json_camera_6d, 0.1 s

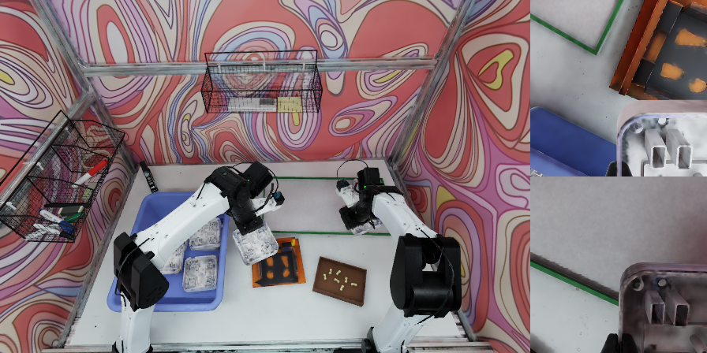R 275 143 897, -8 39 92, 93 -30 21, 2. L -45 142 799, 12 51 85, 45 74 -50, 2. Camera 873, -3 -66 -75
{"right": {"position": [0.275, 0.143, 0.897], "rotation": [-0.357, -0.872, 0.334, 0.930, -0.300, 0.211], "gripper": 0.002}, "left": {"position": [-0.045, 0.142, 0.799], "rotation": [0.885, -0.443, 0.141, 0.449, 0.737, -0.505], "gripper": 0.002}}

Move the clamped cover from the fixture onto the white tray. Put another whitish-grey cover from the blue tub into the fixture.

{"right": {"position": [0.333, 0.106, 0.936], "rotation": [-0.046, -0.934, 0.354, 0.998, -0.054, -0.013], "gripper": 0.000}, "left": {"position": [0.006, 0.164, 0.828], "rotation": [0.969, -0.246, -0.018, 0.191, 0.795, -0.575], "gripper": 0.000}}
